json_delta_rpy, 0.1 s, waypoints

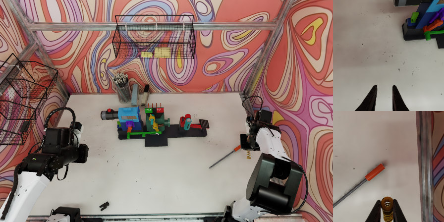R 312 -441 93, 29 -16 -95, -12 -98 12, 17. L 253 285 181, 61 -4 -79, -8 -100 -1, 22. Camera -129 -56 880, 64 0 -77, -1 -100 0

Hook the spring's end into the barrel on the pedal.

{"right": {"position": {"x": 80.3, "y": 29.2, "z": 50.0}, "rotation": {"roll": 1.3, "pitch": -21.1, "yaw": 5.3}, "grip": 0.04}, "left": {"position": {"x": 0.0, "y": -0.3, "z": -0.3}, "rotation": {"roll": -0.1, "pitch": 0.1, "yaw": 0.7}}}
